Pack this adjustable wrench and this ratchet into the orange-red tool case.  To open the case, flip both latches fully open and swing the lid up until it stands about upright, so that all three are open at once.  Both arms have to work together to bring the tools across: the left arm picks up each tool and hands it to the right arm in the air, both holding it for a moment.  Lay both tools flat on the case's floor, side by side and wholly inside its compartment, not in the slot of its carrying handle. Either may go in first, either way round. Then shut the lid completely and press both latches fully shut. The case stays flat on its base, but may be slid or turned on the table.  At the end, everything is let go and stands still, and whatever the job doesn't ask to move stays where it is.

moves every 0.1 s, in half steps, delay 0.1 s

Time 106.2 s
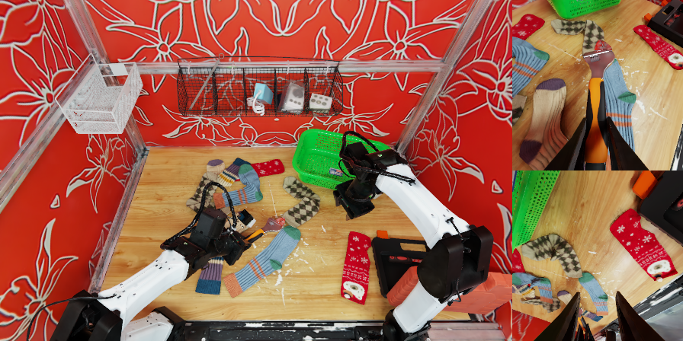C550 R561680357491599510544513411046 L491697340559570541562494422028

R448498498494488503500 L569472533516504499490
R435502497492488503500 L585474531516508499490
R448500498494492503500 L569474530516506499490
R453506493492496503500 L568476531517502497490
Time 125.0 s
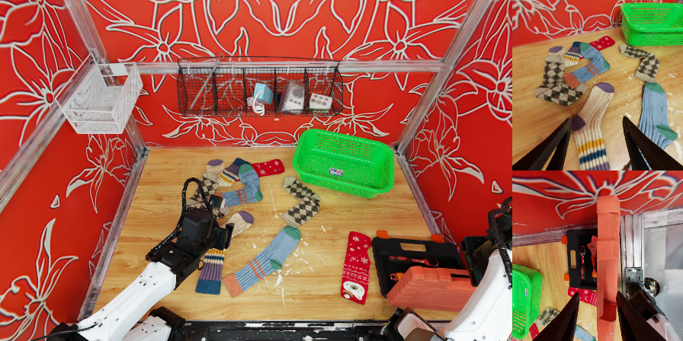C550 R624661306531594516492520402048 L470687352527559576594500467070

R504496507
R503498503
hold
hold
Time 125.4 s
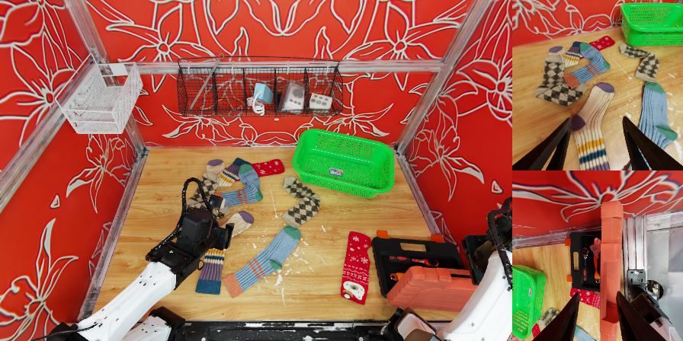C550 R625660307533593518492522403048 L470687352527559576594500467070

hold
R500522500
R500542500
R503556500
R506554503
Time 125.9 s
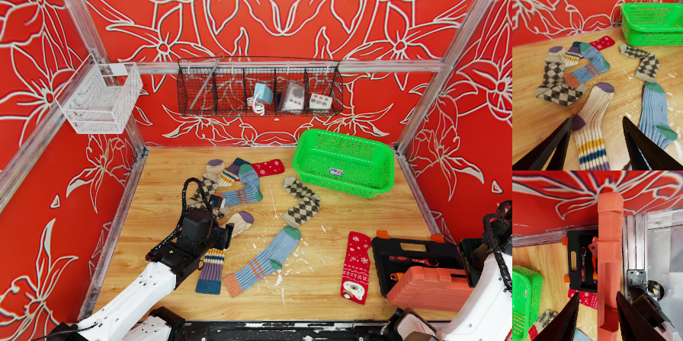C550 R624665306532593517492521402048 L470687352527559576594500467070

R508530506504500496495
R508510509504500496495
R508496509504500496495
R506496506503500497495
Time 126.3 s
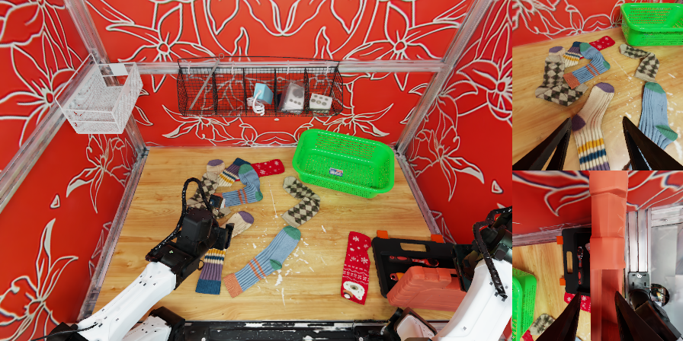C550 R624671306532593518492521403043 L470687352527559576594500467070

R503498503501500499495
R501498501500500500495
R500498500500500500495
R500498500500500500495
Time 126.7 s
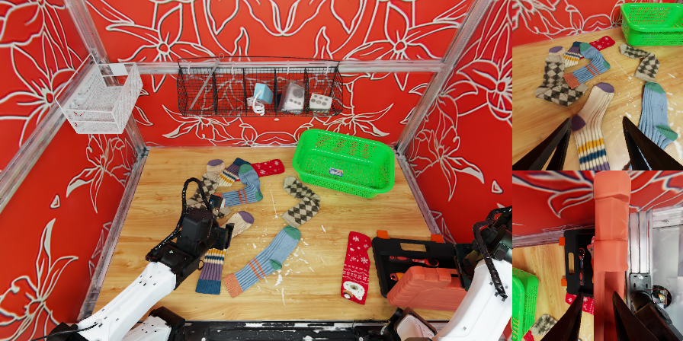C550 R625671307533593518492522403037 L470687352527559576594500467070

R500498500500500500495
R500498500500500500495
R500498500500500500495
R500498500500500500495
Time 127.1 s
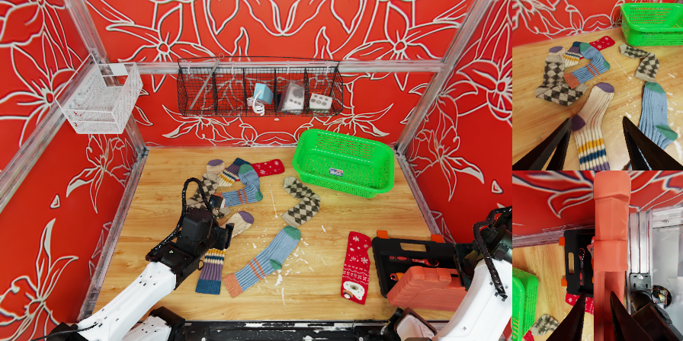C550 R625671307533593518492522403030 L470687352527559576594500467070

R500498500500500500495
hold
hold
hold
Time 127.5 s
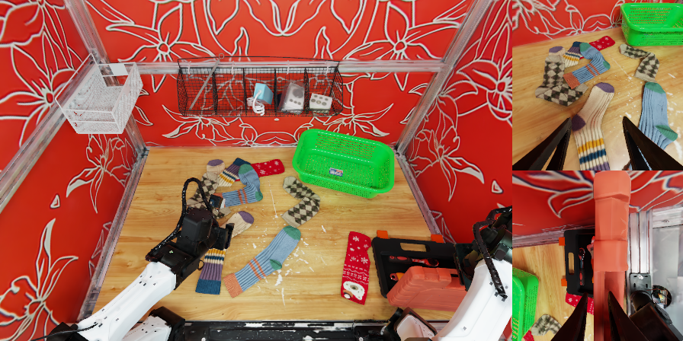C550 R625671307533593518492522403026 L470687352527559576594500467070

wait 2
R501502521494498503495
R503504542487498504495
R504514566480500506495
R508524576476504507495
R510522564479510504500
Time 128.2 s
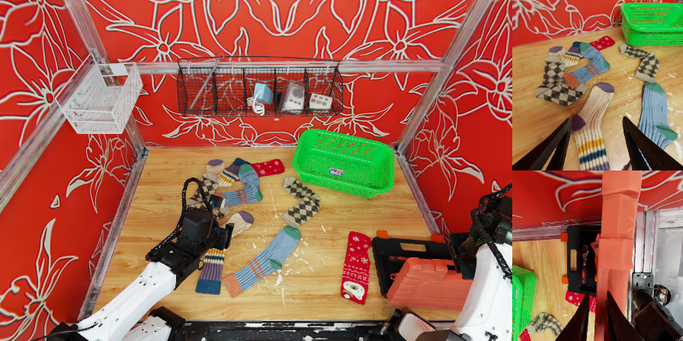C550 R625672315528595513497515401019 L470687352527559576594500467070

R513526561482512501495
R513524561486512500495
R513528558486508500500
R511540559489508500495
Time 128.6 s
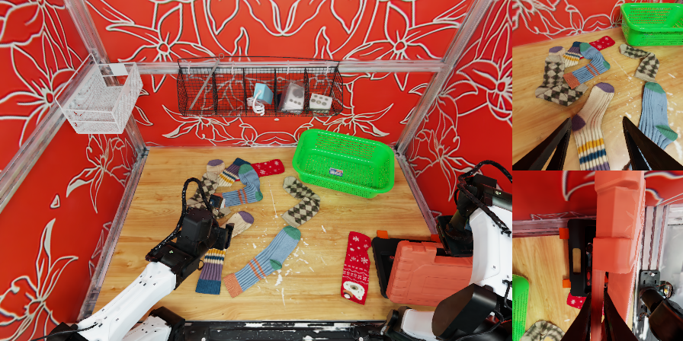C550 R626677326523597502495503400014 L470687352527559576594500467070

R511546559494506500495
R511542557499504499495
R510554561501502501508
R510566564503502503500
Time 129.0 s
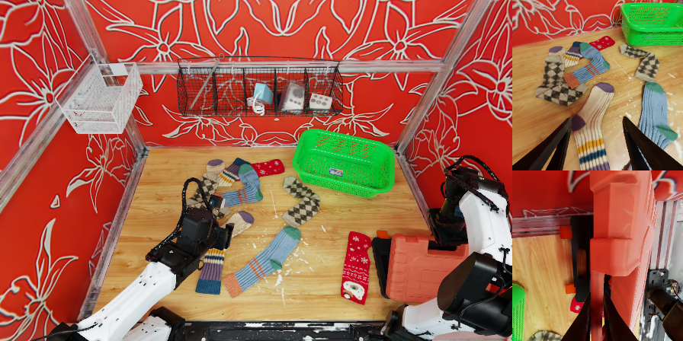C550 R626683334521598495493497400014 L470687352527559576594500467070

R508556554
R507564550506502503500
R507570547506502503500
R506560540
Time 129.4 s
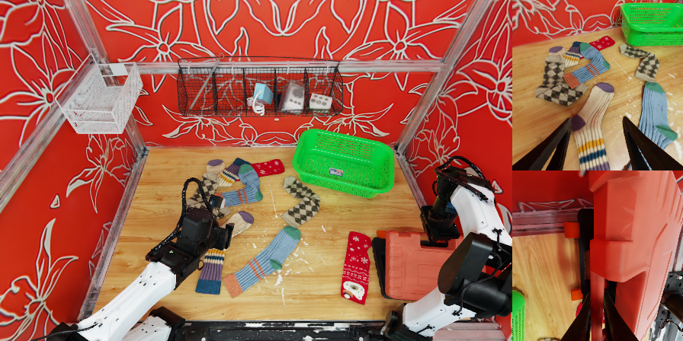C550 R627692341518598495493496400014 L470687352527559576594500467070

R504564535
R504558530504502501500
R504556524
R503554520
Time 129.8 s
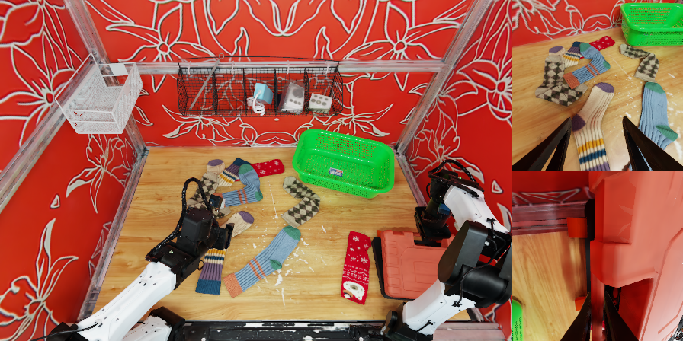C550 R627700346516599496493497400014 L470687352527559576594500467070

R501548516504502501500
R501542513
R501536510
R501532507
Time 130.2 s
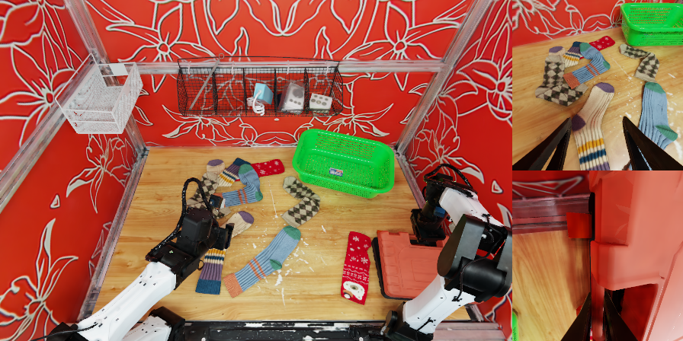C550 R628706348515599496493497400013 L470687352527559576594500467070

R501530507
R500530506501502501500
R500530506
R500528506
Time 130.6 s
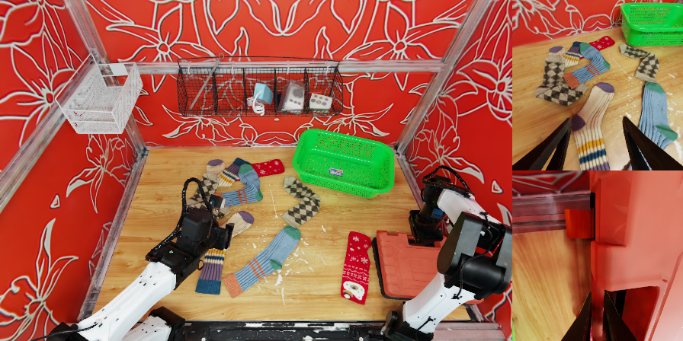C550 R628709348514599497493498400013 L470687352527559576594500467070

R500522503
R500516503
R500514503
R500512503
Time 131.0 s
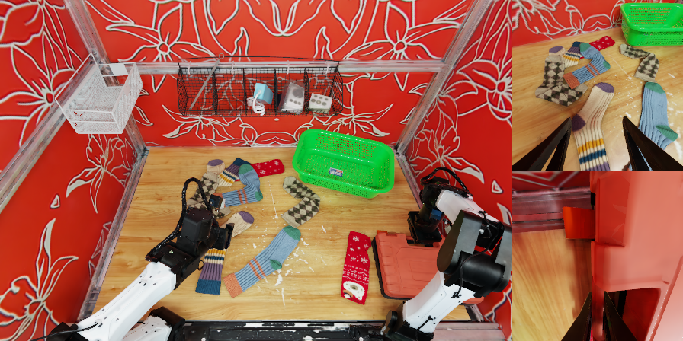C550 R628711348514599497493497400013 L470687352527559576594500467070

R500512503
R500510503
R499508501
R500504500
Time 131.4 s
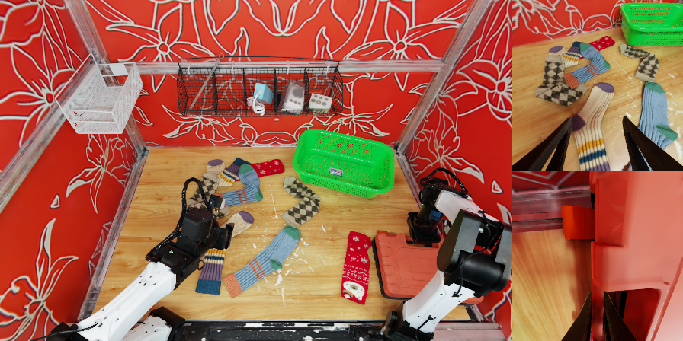C550 R628712349514599497492498400013 L470687352527559576594500467070

hold
hold
hold
R500500500500500500490
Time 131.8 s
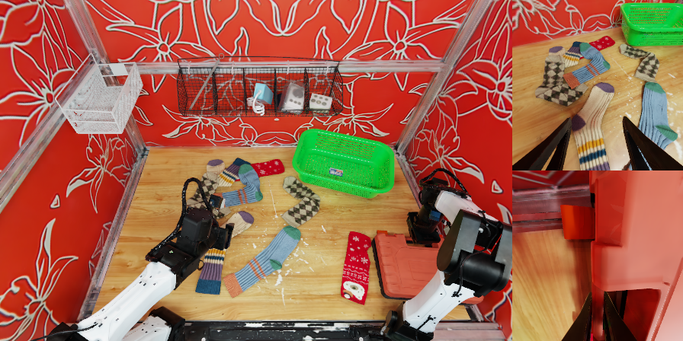C550 R628712349514599497492498400013 L470687352527559576594500467070

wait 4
R497500500500496500490
R494500497500492500490
R493500496500488500490
R490500493500484500490
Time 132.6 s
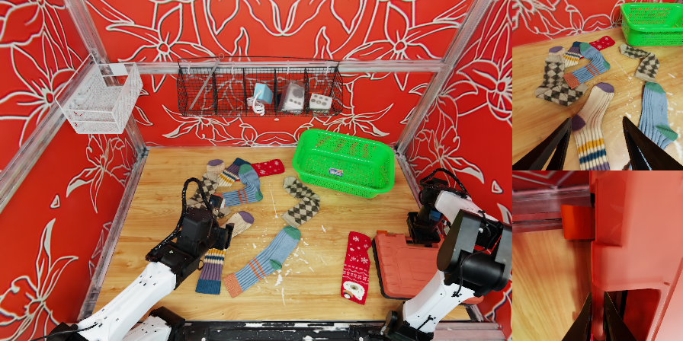C550 R628712349514599497492498400012 L470687352527559576594500467070

R487500493499482501490
R484500490499478501490
R483500489496476501490
R480500486496472501490
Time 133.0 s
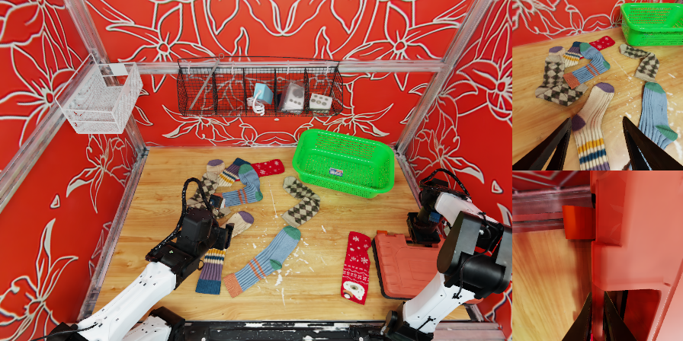C550 R628712349515599500493501400012 L470687352527559576594500467070

R480500486494470503490
R479500484493470501490
R482500484492472503490
R482500484492476503490
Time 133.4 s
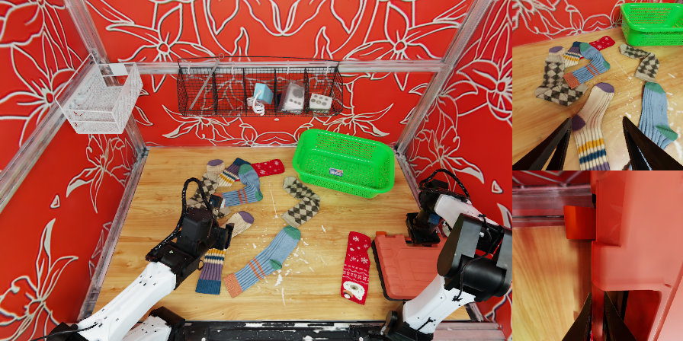C550 R627712349515599502499503400012 L470687352527559576594500467070

R483498483492480503490
R485500482490482501490
R485500482490482501490
R486500480490486501490
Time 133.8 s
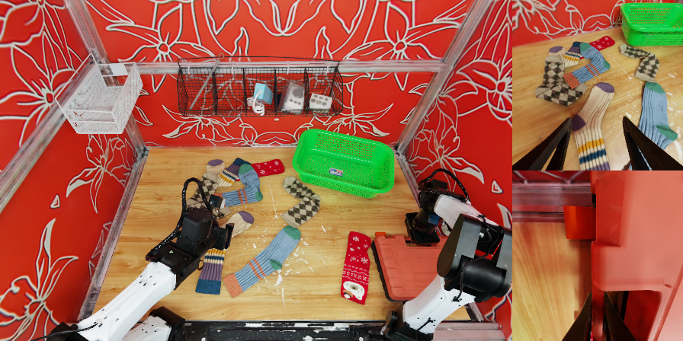C550 R626712350515599503503503400012 L470687352527559576594500467070

R490500482490490501490
R492500480490494501490
R493500482492496500490
R494498480492498500490
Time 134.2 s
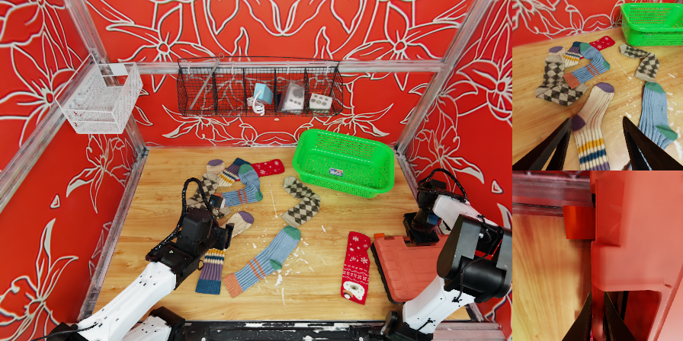C550 R625712350514599504508502400012 L470687352527559576594500467070

R496500482493500501490
R497500483493502501490
R499498484493502501490
R499498484494502500490
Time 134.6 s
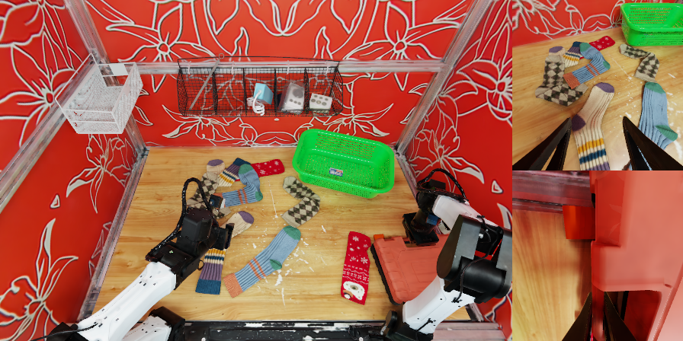C550 R625712349514599503510502400012 L470687352527559576594500467070

R500498486494504500490
R499498487494504500490
R500498489496504499490
R500498492
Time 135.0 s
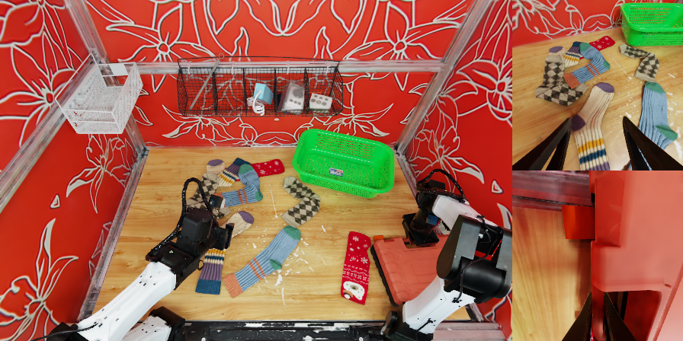C550 R625712348514599502511500401012 L470687352527559576594500467070

R503498497
R503498500
R504498501
R504498504
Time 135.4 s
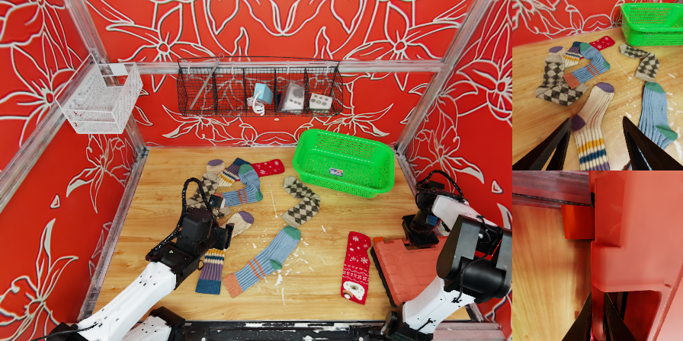C550 R624713347514599500510498401012 L470687352527559576594500467070

R504498504
R504498504
R504498507
R504498507
R503498506503500500517
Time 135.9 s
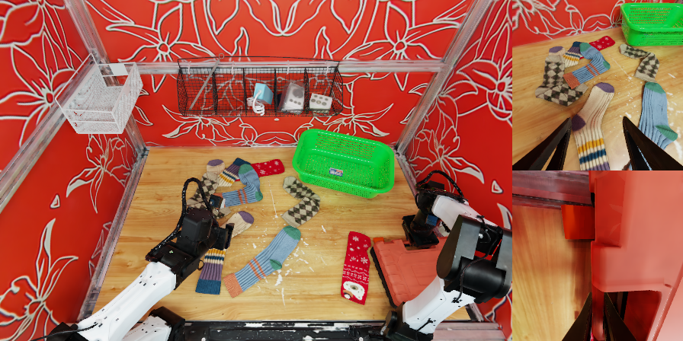C550 R624713347514599499509498400012 L470687352527559576594500467070

R503498506503500500517
R504500507503500500514
R504504521508500500500
R504504521508500500500
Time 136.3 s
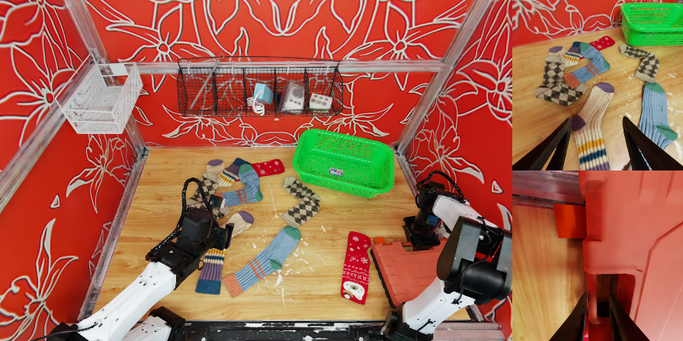C550 R624712345514599497509495401028 L470687352527559576594500467070

R504504521508500500500
R506476523508500500500
R507448521507500501500
R514440523497498492516
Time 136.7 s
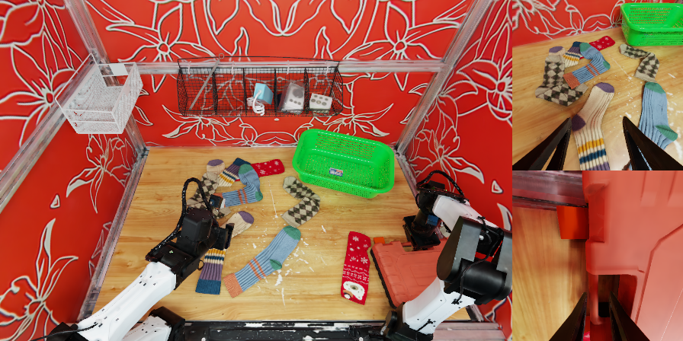C550 R625711346515599498509496400028 L470687352527559576594500467070

R517444520485496482516
R524462510472494472526
R527478504462494467518
R533486502459494464527
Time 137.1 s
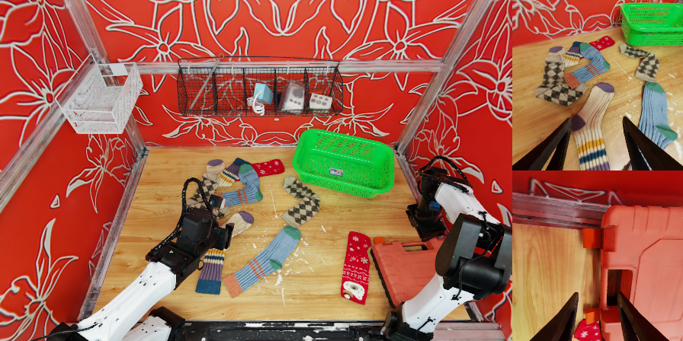C550 R628702351524597494511492401055 L470687352527559576594500467070

R540482500459494462518
R542482500459494459524
R544484499459494459516
R550496496458494460509
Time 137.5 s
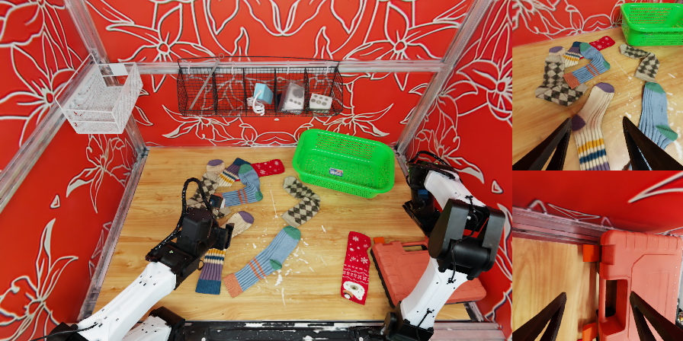C550 R633701353541589478511472405087 L470687352527559576594500467070

R554506495456494462500
R555516493455492463500
R550520493458492466500
R538512493468492473500
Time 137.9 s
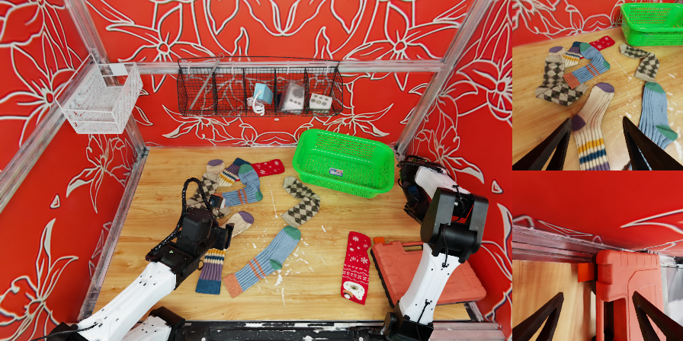C550 R641704354555575463507452413091 L470687352527559576594500467070

R525510494476492482500
R518508496482490487500
R513512496486490491500
R510518496486490494500
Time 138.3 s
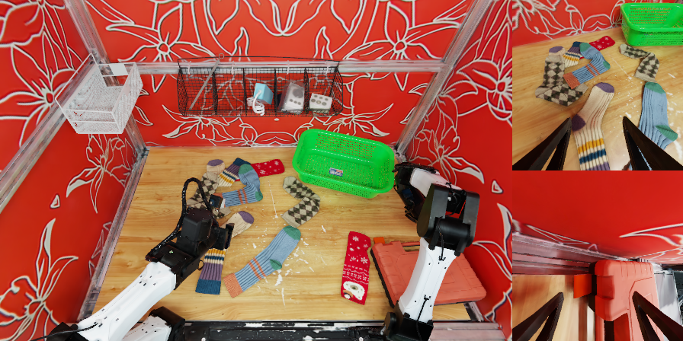C550 R644706353562566458505443418091 L470687352527559576594500467070

R507518496487490496500
R504522496489492497500
R504524496490494499500
R503528494490496499500
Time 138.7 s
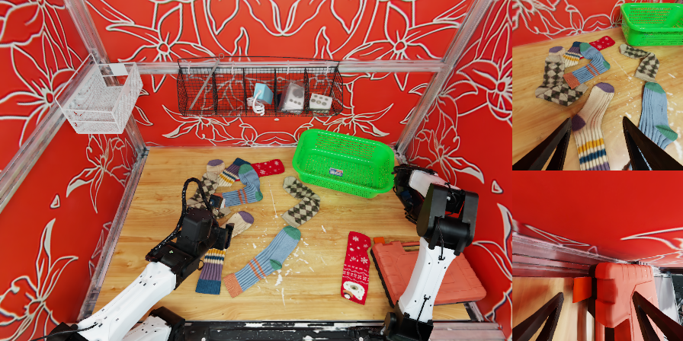C550 R645708353564564458506441420091 L470687352527559576594500467070

R503526494492496500500
R503520494492496500500
R501514496493496499500
R501512496493496499500
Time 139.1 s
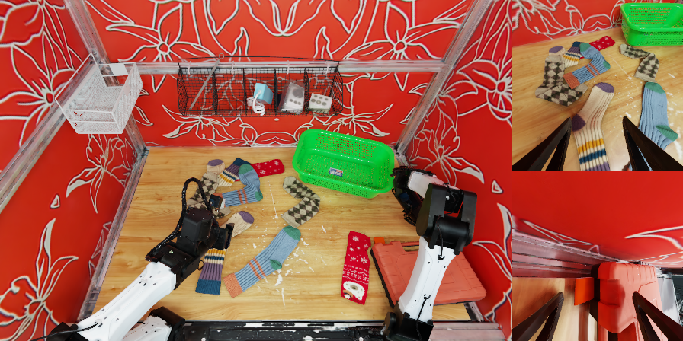C550 R645710353564564458507440420091 L470687352527559576594500467070

R503512494492496500500
R503510494492496500500
R501508496493498499500
R501506496
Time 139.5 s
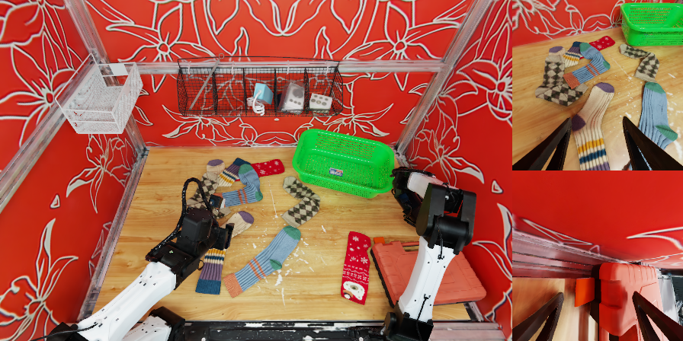C550 R645711352565563458508439421091 L470687352527559576594500467070

R500504497
R499506496
R499506496
R497506497
